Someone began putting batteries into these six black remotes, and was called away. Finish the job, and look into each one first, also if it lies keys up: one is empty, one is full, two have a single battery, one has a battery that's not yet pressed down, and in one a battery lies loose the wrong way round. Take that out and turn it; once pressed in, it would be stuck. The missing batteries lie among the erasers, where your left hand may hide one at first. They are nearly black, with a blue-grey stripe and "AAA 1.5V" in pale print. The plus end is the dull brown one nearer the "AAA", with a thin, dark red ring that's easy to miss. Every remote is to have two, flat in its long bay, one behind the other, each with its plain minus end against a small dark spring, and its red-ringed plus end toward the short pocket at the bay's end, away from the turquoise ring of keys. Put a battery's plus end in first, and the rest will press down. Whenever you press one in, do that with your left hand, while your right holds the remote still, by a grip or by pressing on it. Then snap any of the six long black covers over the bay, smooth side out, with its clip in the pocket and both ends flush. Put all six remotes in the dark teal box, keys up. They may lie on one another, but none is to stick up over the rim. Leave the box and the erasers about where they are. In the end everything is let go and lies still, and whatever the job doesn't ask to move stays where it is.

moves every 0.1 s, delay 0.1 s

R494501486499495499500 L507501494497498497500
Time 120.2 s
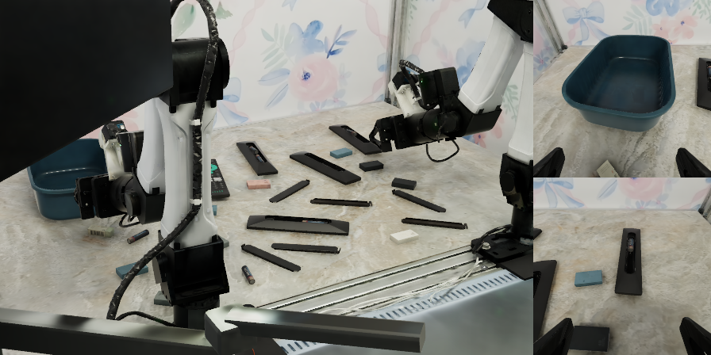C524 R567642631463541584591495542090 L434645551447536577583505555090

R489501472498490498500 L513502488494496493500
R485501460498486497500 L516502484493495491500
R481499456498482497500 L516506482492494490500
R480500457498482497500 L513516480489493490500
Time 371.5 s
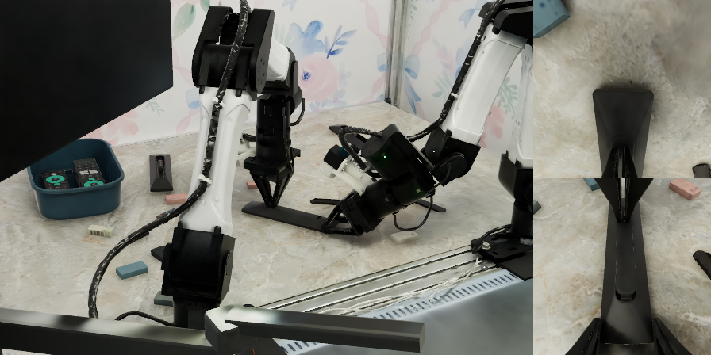C524 R532656556432560542551498586043 L508656569504600499546499589000

L500502499
L500502499
L500502499
L500502499
L500502499
L500502499
L500502499
L500502499
L500502499
L501489502503500499500
L502477505506500498500
L501478505506500498500
L501478504506500498500
L512478499502500493500
L522478493499501487500
L532477487496501482500
L537478485494500479500
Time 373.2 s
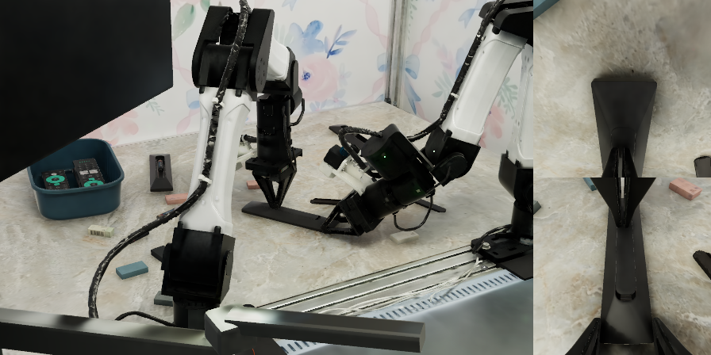C524 R532656556432560542551497586043 L511656567512599495546499589000

L541481483493500478500
L543485482493500478500
L533486487495500484500
L521488491497500489500
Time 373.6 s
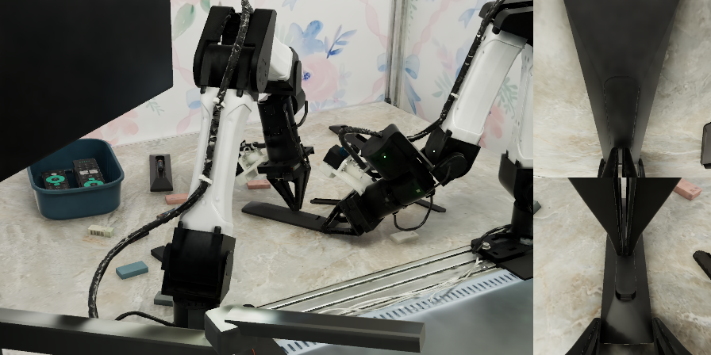C524 R532656556432560542551497586043 L520654563528595489546497589000

L510496494497500495500
L505503494496499498500
L502507494496499499500
L501509494496500500500
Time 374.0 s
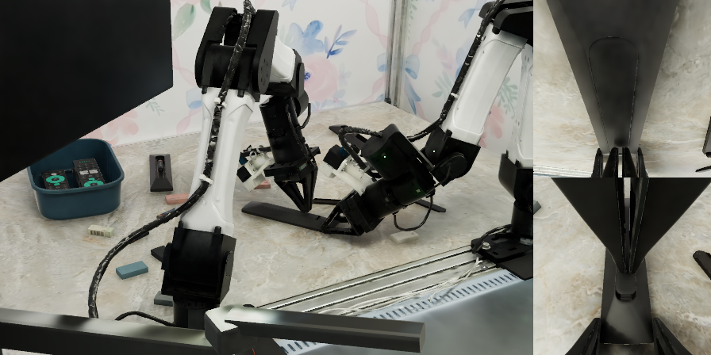C524 R532656556432560542551497586043 L523654562533593486546497589000

L497517494496500503500
L493530492495500505500
L489542490495500508500
L485554487493501510500
L485552487493501510500
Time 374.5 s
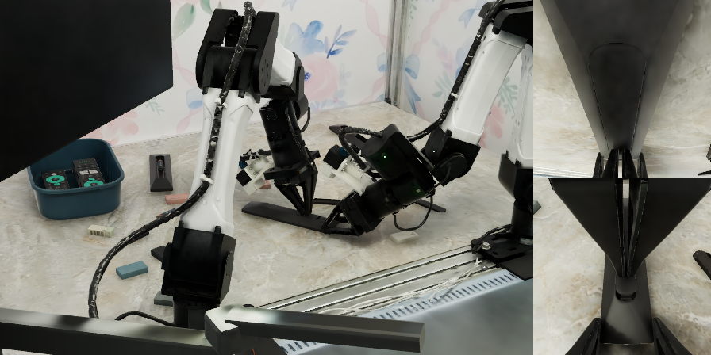C524 R532656556432560542551497586043 L523655561533593485546498589000

L486551487493501510500
L490538490495501508500
L494525492496500505500
L498512494497500503500
L502500495498500500500
L502501496
L501502496
L501503496
L501503496
L501503496
L501503496
L501503496
L501503496
L501503496
L501503496
L501503496
L501503496
L501503496
L500490498
L499478499500500500500
L495468501503500499500
L490459503507500497500
L487457505515499494500
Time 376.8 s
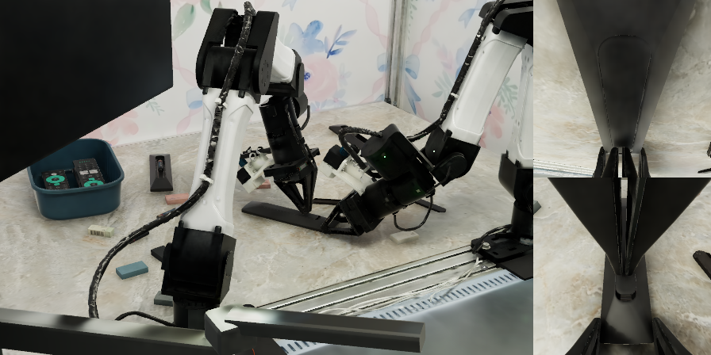C524 R532656556432560542551497586043 L523653561533593483546500589000

L485454506523498491500
R496488500498501505490 L484457507528498489514
R492475501496501509490 L487461513531498488507
R489469501491503515490 L489465518532499487516
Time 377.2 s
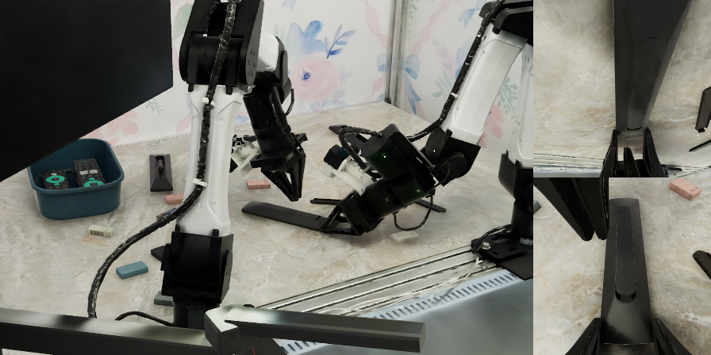C524 R532656556432560541550498586043 L517645558539592499543483589009

R486465501486505522490 L489466520533499487509
R485466503483507525490 L489465521534499487523
R486467503481507526490 L488463521536499487516
R484464503480507528490 L488461522537500487524
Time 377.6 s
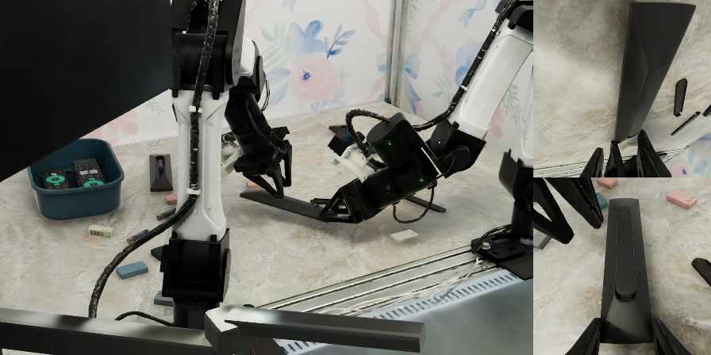C524 R531651557427557538553513584043 L512643557547587517537463585029

R481459502479508530490 L488460521537500488516
R480457503478508531490 L487459521538500488524
R480456503478508531490 L487458520538500489516
R481455504478508531490 L486457520539501489524
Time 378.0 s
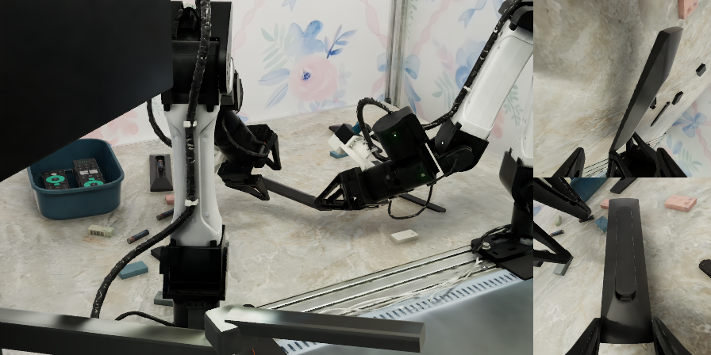C524 R529646558420550534555537575043 L507640558554574539528440575060

R481455504478508530490 L486455520540501489516
R481456504478508530490 L486453520540501490513
R482458505478508529490 L486452518541501490505
R481459506477508528490 L487449519540501491500
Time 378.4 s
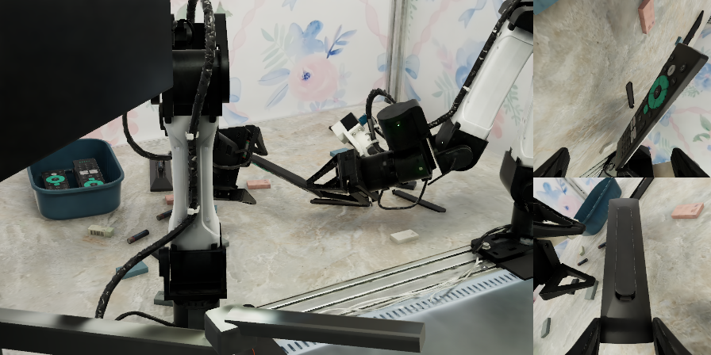C524 R525639559414540532551562560043 L501638559559557557518422559082

R481458507477508528490 L487448517539501492500
R479455507477509529490 L488447517538501493500
R477452507478509530490 L489449515536501494500
R477451508478510531490 L490453514533501494500
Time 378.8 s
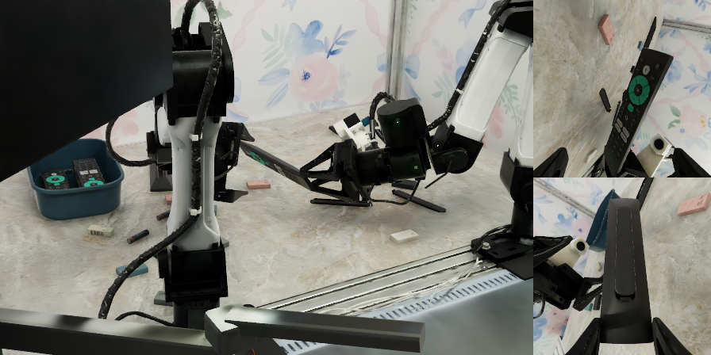C524 R522636560411533531544580541043 L496634562561536570508408539084

R479451509478510531490 L491454512532501495500
R480452509478511530490 L492454512531501496500
R481452509478511530490 L493453512531500497500
R481451509479512530490 L499453519529500498500
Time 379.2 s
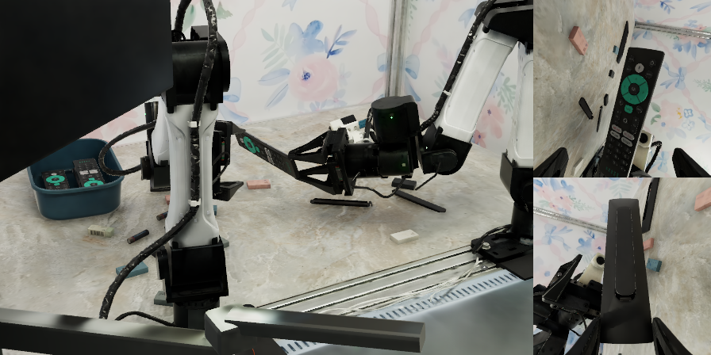C524 R516629563409522535529594516043 L493631565562517577500402522084

R482453509479511529490 L503454525526500499500
R488460506485508524490 L504456521522501501500
R494468505490506519490 L502456515520500502500
R498474504495504514490 L500461508517499503500
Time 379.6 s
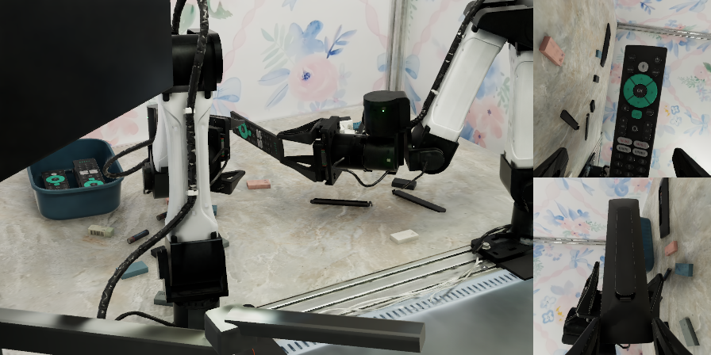C524 R512623564409514540515599499043 L494628571562507578497401512084

R498478502498503511490 L505468511514499503500
R498478501499502511490 L509470516513500503500
R498478500499501510490 L511471519513500502500
R498480500500501509490 L506473516512499502500
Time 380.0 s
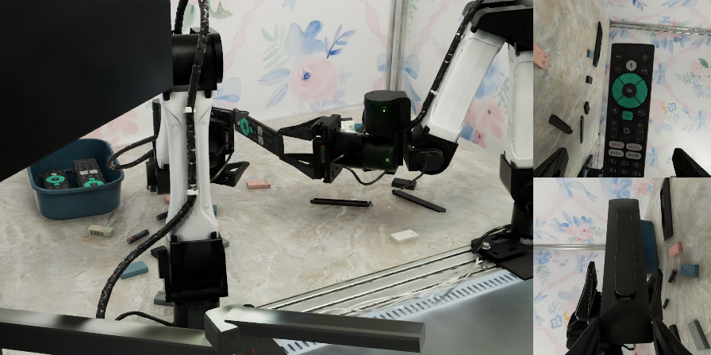C524 R512622565410512541511599497043 L497626574563505577497400509084

R498483500500500507490 L504474513511498502500
R499488500500500505490 L504472512512498502500
R500493500 L505472513512498502500
R501497500 L505474513511499502500
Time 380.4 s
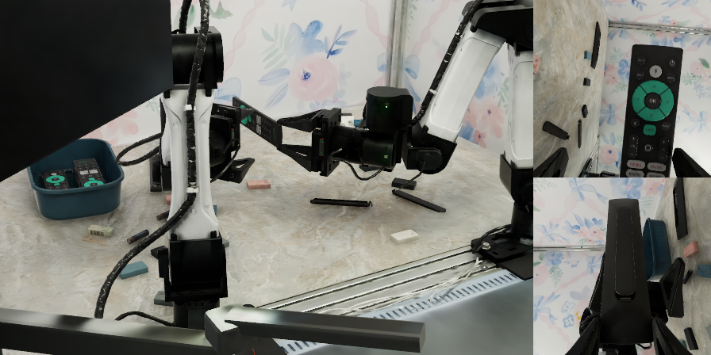C524 R512619565409507542506600496043 L498626576563505578497400509084

L503474510511499502500
R500499498 L504473510511499502500
R499500497 L505474510511500502500
R499500497 L505474509511500502500
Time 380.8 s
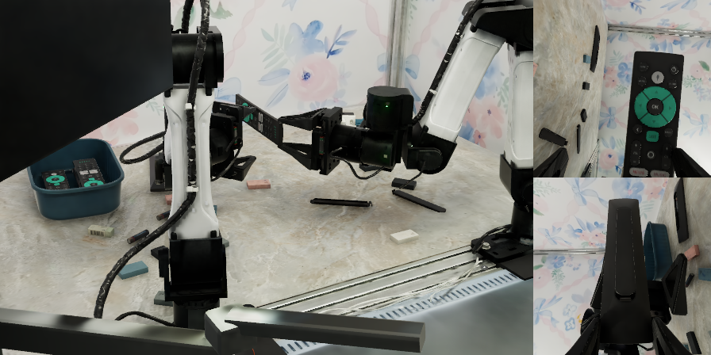C524 R512618566410506544505600496043 L499626579561505579498400509084

R499500496 L505475507510501501500
R499500496501497500490 L505474504510501501500
R499500496501497500490 L505475503510501501500
R499500496501497500490 L505474503510501502500
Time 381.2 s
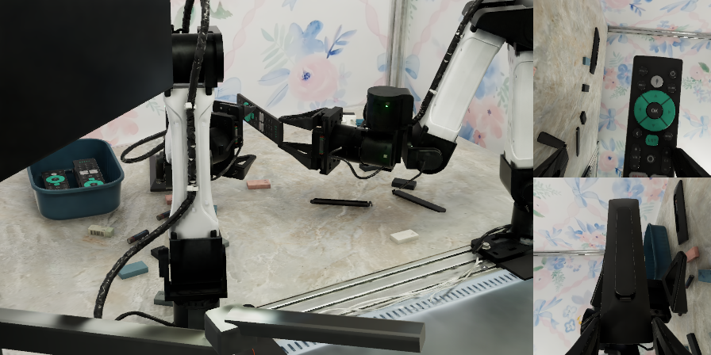C524 R513618566411506545505600496043 L499626580561505579497400508084

R499500496501497500490 L505474503511501502500
R499500495500497500490 L505475503510501502500
R498502494500497499490 L505478501509502502500
R498505494500497498490 L504481500508502501500
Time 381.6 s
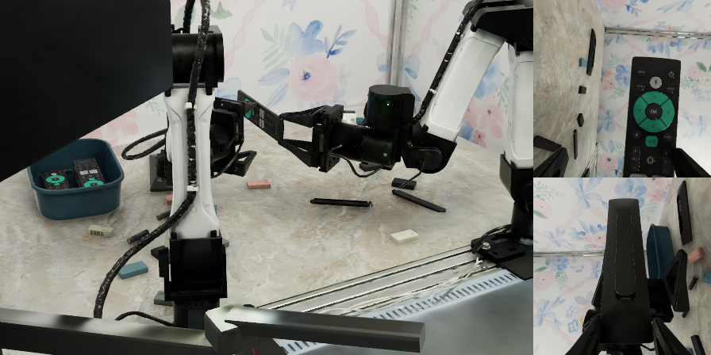C524 R513617567411504545502600496043 L499624581560503580498400506084

R498507494501497497490 L504485499506502501500
R498508494501497497490 L504488498505502501500
R498509495500497496490 L504492498504502501500
R498510495500497496490 L504494498503502501500
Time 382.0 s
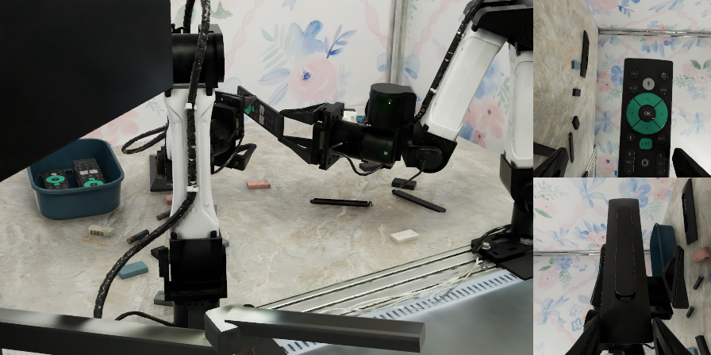C524 R513616567410502544501600497043 L499622581560501580498400502084

R498512496500498495490 L504496498502502501500
R498511496500498495490 L504496498
R498511496500498496490 L503496498
R498511496500498496490 L503496498
R498511496500498496490 L503496498
R499511496500498496490 L503496498
R499511496500498496490 L503497499
R499511496500498496490 L503497499
R499511496499498496490 L503497499
R499511496499498496490 L503497499
R499511496499498496490 L503497499
R499511496499498496490 L503497499
R499511496500498496490 L503497499
R499511496500498496490 L499496494
R499511496499498496490 L497495490
R499511496499498496490 L495495487
R504501511499506500490 L487505492497497499500
